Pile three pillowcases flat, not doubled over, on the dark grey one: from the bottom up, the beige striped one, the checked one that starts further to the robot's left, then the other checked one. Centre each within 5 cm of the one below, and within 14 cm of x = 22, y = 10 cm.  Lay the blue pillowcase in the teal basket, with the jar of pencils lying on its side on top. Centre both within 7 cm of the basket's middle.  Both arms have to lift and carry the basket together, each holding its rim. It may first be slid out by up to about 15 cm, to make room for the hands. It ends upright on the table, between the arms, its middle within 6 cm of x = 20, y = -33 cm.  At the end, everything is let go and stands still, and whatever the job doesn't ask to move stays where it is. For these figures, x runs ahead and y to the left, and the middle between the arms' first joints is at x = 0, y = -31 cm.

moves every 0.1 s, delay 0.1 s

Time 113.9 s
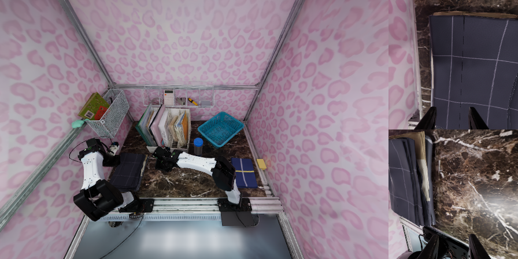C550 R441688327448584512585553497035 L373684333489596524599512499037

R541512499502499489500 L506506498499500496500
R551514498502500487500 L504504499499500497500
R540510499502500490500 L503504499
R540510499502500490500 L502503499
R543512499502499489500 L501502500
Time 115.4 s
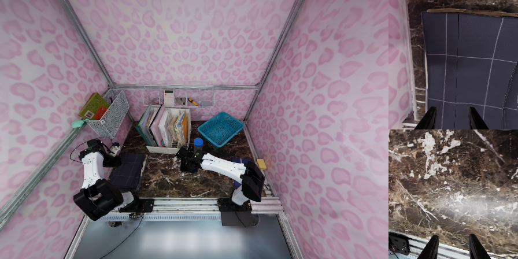C550 R487691326473595518596528498035 L374685332492597524600508500037

R541512498502500489500
R544514498502500489500
R553516498502501488500
R543513499502501489500
R542512500502500489500
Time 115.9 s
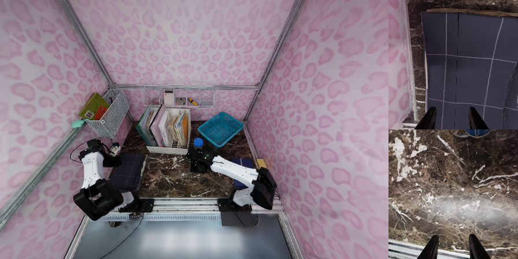C550 R500692326479595522598522497035 L374685332492597523600508500037

R544514500501500489500
R553516500501501488500
R542513498501500489500
R540512500501499489500
R543514503501499489500
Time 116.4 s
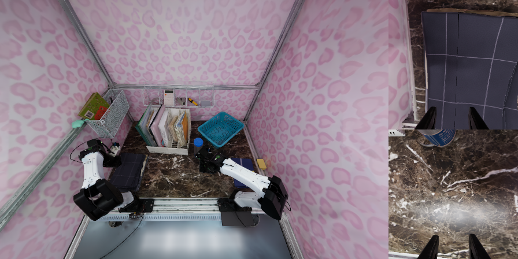C550 R515693327486596526599516495035 L374685332492597523600508500037

R547516504500500489500
R549515506501499489500
R547514508500498489500
R536514505499497490500
R534514507499496491500
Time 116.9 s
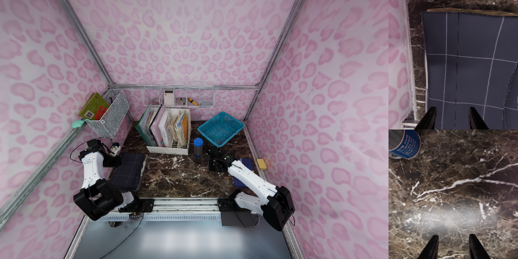C550 R531695331494595530599509491035 L374685332492597523600508500037

R536514509499496491500
R542514513500497492500
R542514515501497492500
R539514515501495493500
R537514516500494493500
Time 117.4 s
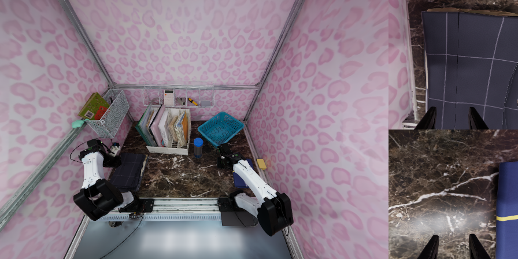C550 R549697337504595532599500489035 L374685332492597523600508500037

R524511511500494496500
R521513511499494496500
R521514510498495497500
R523516510498496497500
R515514506498496498500
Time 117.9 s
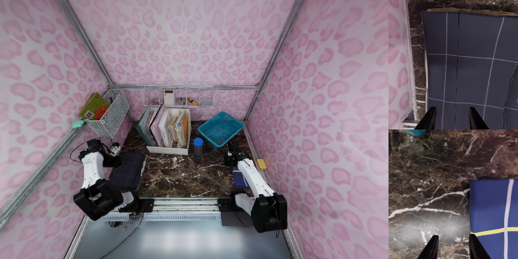C550 R560698342509593535599495489035 L374685332492597523600508500037

R510513505498495498500
R509513505498496499500
R512514505497498499500
R510514504497498499500
R507513503497498499500
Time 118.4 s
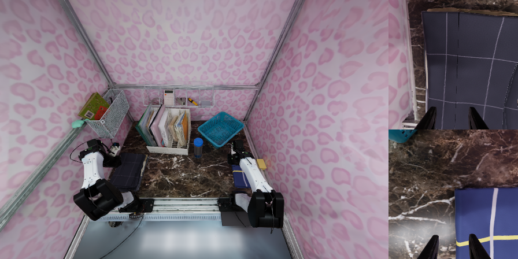C550 R566699345511593536599492490035 L374685332492597523600508500037

R506511503498498500500
R506511503
R507511503
R505512502498498500500
R502511502
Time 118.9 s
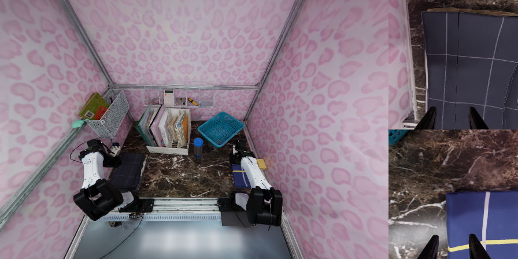C550 R571700346513592536599490491035 L374685332492597523600508500037

R499510501
R498511499497499501500
R498511498497499501500
R498511498496499502500
R498510497497499501500
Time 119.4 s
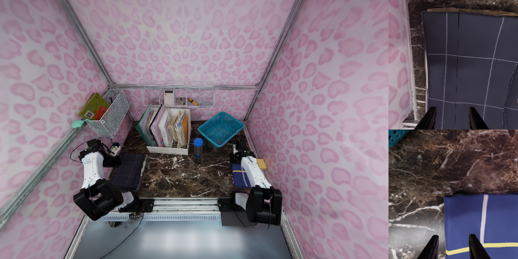C550 R571701347513592536599489492035 L374685332492597523600508500037

R499507497
R499503498
hold
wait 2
R500512502
R500522504
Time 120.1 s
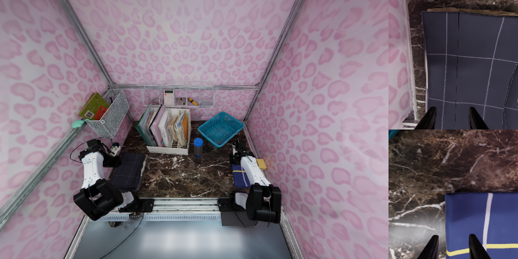C550 R570703347512593535599490493035 L374685332492597523600508500037

R500523503
R500520505
R500514508503499500500
R500514508
R500513506
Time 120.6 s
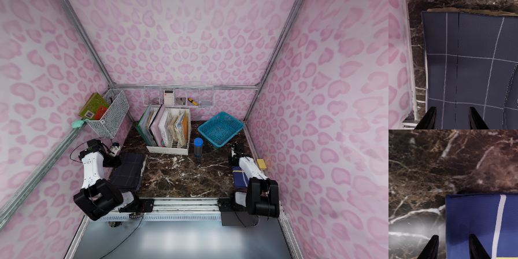C550 R570711347512594533599490493035 L374685332492597523600508500037

R500510505
R500508504
R500508503
R500509502
R500510502
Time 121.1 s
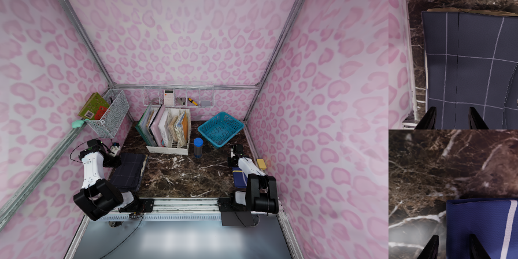C550 R570715347512593534599490493035 L374685332492597523600508500037

R500508501
R500508498
R500507496
R499507494497500500500
R499507493496500500500
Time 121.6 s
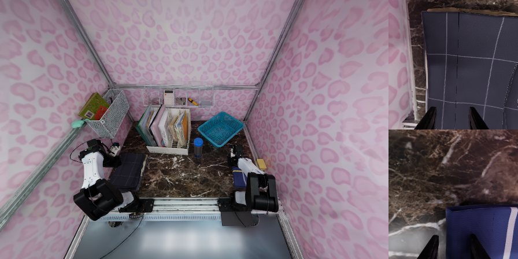C550 R570716350512592538599490493035 L374685332492597523600508500037

R499507493496500501500
R500507493496500501500
R499506493496500500500
R499506493497500501500
R499506493497500501500
R499505493497500501465
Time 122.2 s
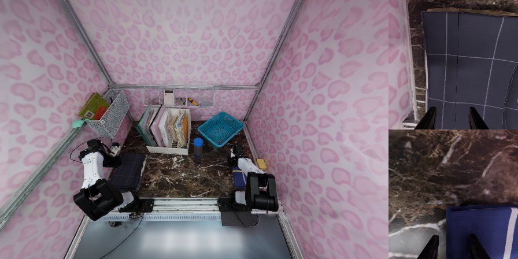C550 R570716350512592537599490493035 L374685332492597523600508500037

R499505493497500501465
R498506492496500501486
R498506492496500501492
R498505493496500501492
R498505493496500501492
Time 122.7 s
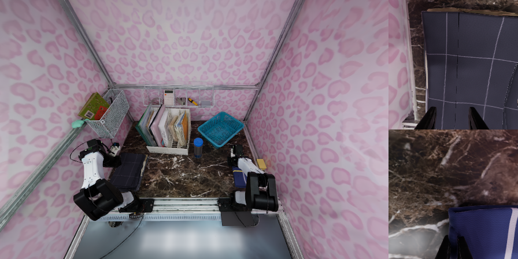C550 R571716350512592538599490493009 L374685332492597523600508500037

R498505493497500501492
R499505493497500501492
R499505493497500501492
R498505493496500501492
R498505493496500501492
R498505493496500501492
R498505493497500501492
R499505493497500501492
R502489493498501501492
R505474493499503502492
R509456494501505502492
R512441499505506502492
R514427509511507501492
R515424511513509502492
